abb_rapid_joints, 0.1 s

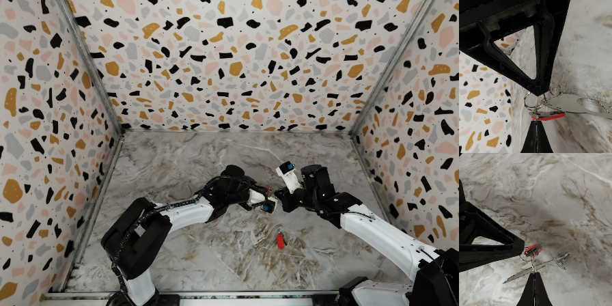R joints 25 75 49 -18 -13 1, 312 -111 149, 53 50 -68, 56 -81 -17, 2. L joints -43 100 57 16 20 73, 330 -66 145, 40 -81 -43, -58 14 -80, 2. Camera -115 75 875, 64 -2 -77, -1 -100 2
T_ROB_R: MoveAbsJ [25.4,74.8,48.5,-18.4,-13.2,1.1], vmax, fine, tool0;
T_ROB_R: g_MoveTo 1.7;
T_ROB_L: MoveAbsJ [-42.5,100.2,57.0,15.9,19.6,73.1], vmax, fine, tool0;
T_ROB_L: g_MoveTo 1.9;

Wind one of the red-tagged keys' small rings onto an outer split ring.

T_ROB_R: MoveAbsJ [25.0,74.5,48.8,-19.8,-14.0,0.6], vmax, fine, tool0;
T_ROB_R: g_MoveTo 0.5;
T_ROB_L: MoveAbsJ [-42.7,100.3,57.0,16.3,19.7,73.0], vmax, fine, tool0;
T_ROB_L: g_MoveTo 0.0;
